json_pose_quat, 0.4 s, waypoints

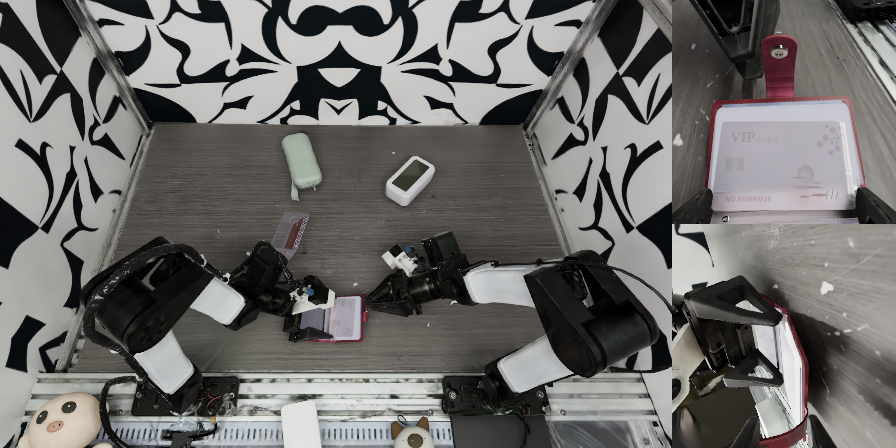R 178 -71 54, -12 88 -46, -8 -47 -88, 28. L 161 26 19, -9 -87 -48, -100 10 1, 84. Camera -93 18 839, 51 -1 -86, 0 -100 1
{"right": {"position": [0.178, -0.071, 0.054], "rotation": [0.514, -0.855, 0.004, 0.071], "gripper": 0.028}, "left": {"position": [0.161, 0.026, 0.019], "rotation": [0.381, 0.580, -0.636, 0.339], "gripper": 0.084}}

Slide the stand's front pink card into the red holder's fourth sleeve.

{"right": {"position": [0.177, -0.070, 0.055], "rotation": [0.514, -0.855, 0.004, 0.072]}, "left": {"position": [0.154, 0.022, 0.028], "rotation": [0.406, 0.553, -0.642, 0.342], "gripper": 0.080}}
